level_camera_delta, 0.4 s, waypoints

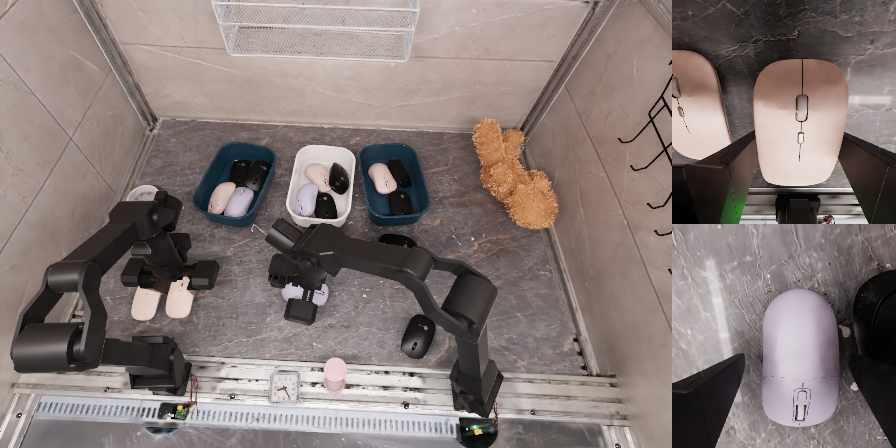R -59 791 310, -20 98 4, 18 0 98, 77. L -330 775 298, 0 98 -18, 100 -1 -4, 51. Camera 821, 1 85 52, 100 -2 0

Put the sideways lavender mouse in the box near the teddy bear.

R500511500499499500463 L500521500500499500489
